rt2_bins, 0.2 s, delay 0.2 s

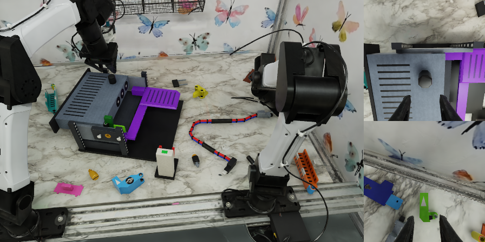R 285 -469 85, 22 -68 -70, -95 -32 1, 36. L 423 107 190, 25 -7 -97, -26 -96 0, 41. Camera -307 -70 685, 69 -6 -72, -10 -100 -1

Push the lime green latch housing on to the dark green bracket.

0 130 123 121 128 129 128 156 128 128 128 128 128 128 148
